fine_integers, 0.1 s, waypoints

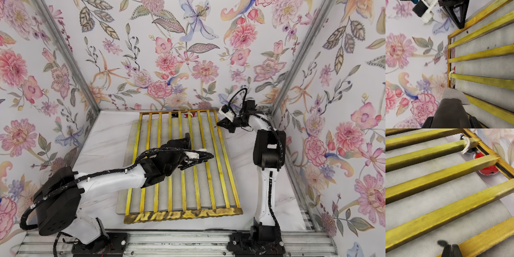R 557 -200 98, 31 81 -49, 93 -36 0, 0. L 337 -28 216, 85 -40 -34, -39 -5 -92, 33. Camera -126 -41 842, 66 -1 -75, 0 -100 1
55746,-19951,9801,-19037,-13122,-11085,0,33734,-2751,21622,-13858,17389,-13975,3299

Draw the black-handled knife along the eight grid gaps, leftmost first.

55533,-20119,8037,-19714,-13151,-10495,0,38993,-3187,20695,-13594,17623,-14133,0
